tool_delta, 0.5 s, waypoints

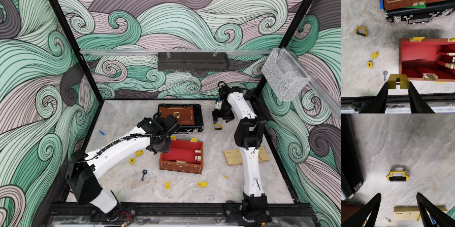R 306 798 617, 0 100 -1, 99 0 10, 73. L -55 688 381, -1 95 31, 99 5 -11, 40. Camera 871, 0 76 65, 100 0 0

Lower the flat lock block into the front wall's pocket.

R500500500500500500501 L477596494508511503460
